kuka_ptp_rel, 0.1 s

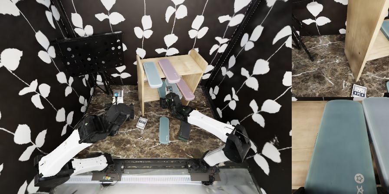R joints 41 86 65 -10 27 15, 388 -76 233, 87 14 -47, 16 -99 0, 74. L joints -58 57 85 -67 -48 -31, 215 188 389, 90 -7 -44, -7 -100 1, 88. Camera -138 79 887, 64 -2 -77, -1 -100 1

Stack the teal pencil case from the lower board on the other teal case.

R: PTP_REL {A1 0.70, A2 -0.99, A3 0.89, A4 -2.74, A5 1.33, A6 0.86}
R: GRIP(33.4)
L: GRIP(88.4)
